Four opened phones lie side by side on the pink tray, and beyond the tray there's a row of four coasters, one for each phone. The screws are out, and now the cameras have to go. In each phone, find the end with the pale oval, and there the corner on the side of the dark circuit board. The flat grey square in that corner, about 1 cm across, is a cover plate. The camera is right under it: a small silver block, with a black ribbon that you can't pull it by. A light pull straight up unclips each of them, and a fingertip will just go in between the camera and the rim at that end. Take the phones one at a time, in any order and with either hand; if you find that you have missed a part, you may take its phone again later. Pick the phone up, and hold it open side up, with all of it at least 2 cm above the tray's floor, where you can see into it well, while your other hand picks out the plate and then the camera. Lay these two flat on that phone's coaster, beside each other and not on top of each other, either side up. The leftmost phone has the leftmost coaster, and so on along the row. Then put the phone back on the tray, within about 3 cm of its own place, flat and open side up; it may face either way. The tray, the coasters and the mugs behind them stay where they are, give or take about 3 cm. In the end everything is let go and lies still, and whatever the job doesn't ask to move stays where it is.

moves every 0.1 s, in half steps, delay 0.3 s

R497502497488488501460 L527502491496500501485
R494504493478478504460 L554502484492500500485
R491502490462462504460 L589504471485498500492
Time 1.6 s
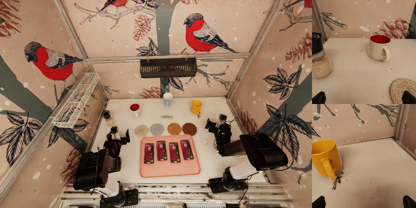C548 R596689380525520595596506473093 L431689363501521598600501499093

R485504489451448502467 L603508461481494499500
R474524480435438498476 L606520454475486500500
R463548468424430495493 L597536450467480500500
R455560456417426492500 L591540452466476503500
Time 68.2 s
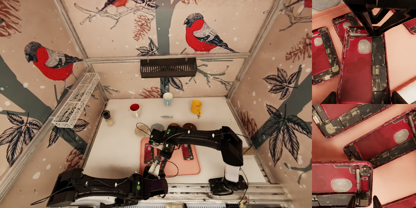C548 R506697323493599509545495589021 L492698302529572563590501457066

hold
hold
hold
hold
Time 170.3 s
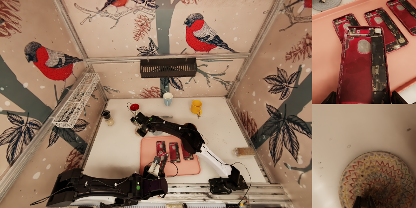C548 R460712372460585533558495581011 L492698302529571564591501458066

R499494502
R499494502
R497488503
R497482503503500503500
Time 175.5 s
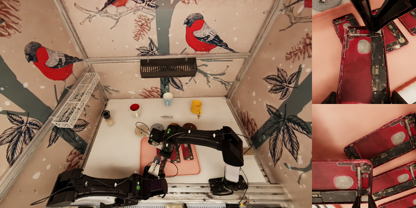C548 R506696324492599510543494590010 L492698302529571564591501458066

R502522499497500495500
R502522501497500495500
R501520502
R501520502
R501520502
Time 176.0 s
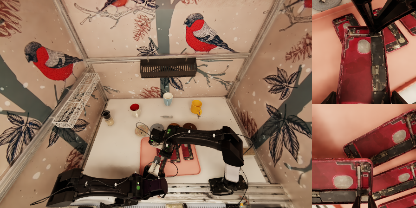C548 R506696323493599510543494590010 L492698302529571564591501458066

R501520502
R501518502
R498512501
R498504501
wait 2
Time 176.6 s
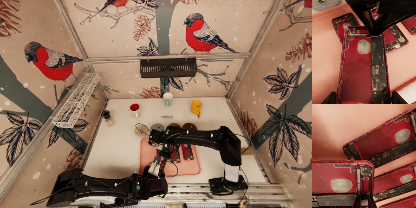C548 R506698323494599509543495590010 L492698302529571564591501458066

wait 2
R500500500500500500495
R500500500500500500495
R500500500500500500495
R500500500500500500495
R500500500500500500495
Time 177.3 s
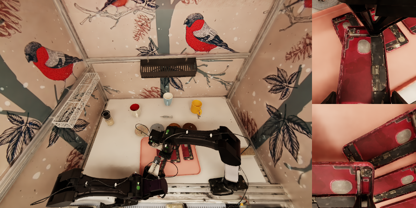C548 R506699323495600508543495590008 L491699302529572563591501457066

R500500500500500500507
hold
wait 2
R500492500
R498486501
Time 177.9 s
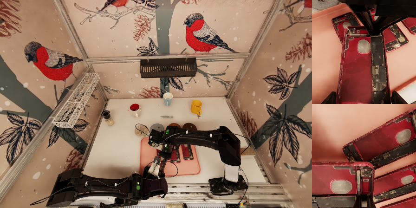C548 R506699323495600508543495590008 L491699302529572563591501457066

R498472501
R498460501
R500442500
R501430498
R490436517501502504500 L490502519499492498490
R480448534504504509500 L479502539500480494490
R459472564506506515500 L462502570501466489490
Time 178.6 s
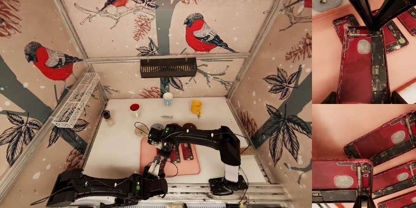C548 R505695324495599509543494590008 L491698302529571564591501458066

R445494589508506516500 L450506587503456487490
R428508605511506520500 L451522589503454487490
R418512612513506526500 L459538581505456486490
R412508614516504529500 L479554553503468489490
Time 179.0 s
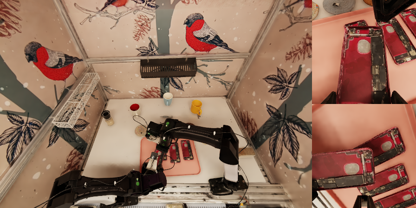C548 R501688330490599512546494589008 L488698310523569569596497471066

R406504617517504533500 L493554531505474486490
R405502618517504533500 L503544512502484491490
R403504618519506532500 L502536506499490498490
R402508616519506532500 L496530499497494505490
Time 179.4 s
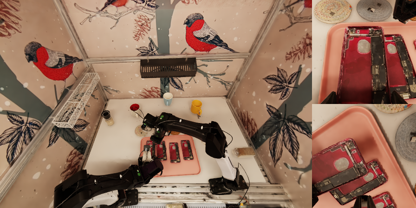C548 R492692345484597516550494587008 L480703321508568573600495494066

R406510615519506532500 L491532496496496509490
R414518607518504530500 L488528495496498509490
R424524598516504529500 L488526495496498507490
R444528570515504525500 L488520495496500507490
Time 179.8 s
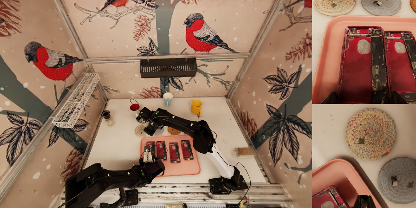C548 R478696363472593524554494584008 L480709322503568574600495500066

R459526548512502522500 L488520493496500507490
R474520525508500514500 L488518493496500507490
R476514519505500513500 L490516492495500505490
R481514515504500509500 L488514495497500505490
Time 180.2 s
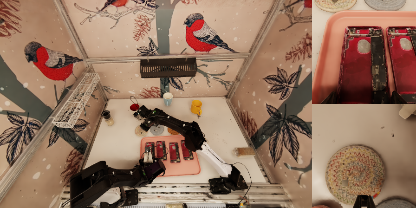C548 R467705378463587532558495582008 L480712322500569573600498501066

R488524511 L490512494
R494524508501500502500 L490512494
R494520508 L492510494
R492510508 L495508497
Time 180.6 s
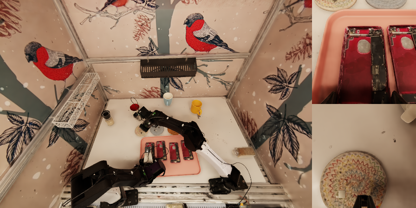C548 R466708379460586533558495581008 L479713322500569573600499501066

R492500508 L496504499
R490494511502500506500 L498502499
R492492510502500506500
R492492510502500506500
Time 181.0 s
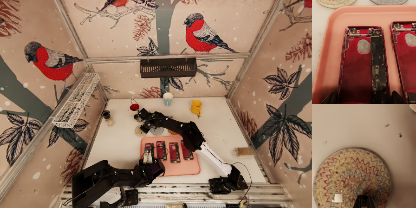C548 R466712379462587532558495582008 L478714322499569572600501501066

R492490510502500506500
R492492508503500505500
R492492508
R493494506
R497496503
R498496501
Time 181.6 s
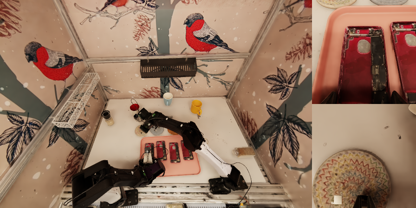C548 R465712380461586532558496581008 L478714322499569572600501501066

hold
hold
hold
hold
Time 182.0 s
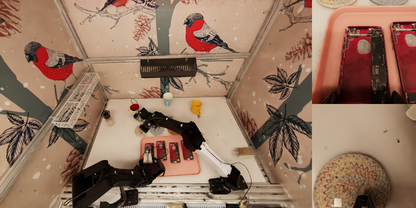C548 R465711380460585533558496581008 L478714322499569572600501501066

R502500499500500500533 L498502499498500501514
R502500499500500500533 L498502499498500501513
R502500499500500500519 L499502498498500501512
hold
hold
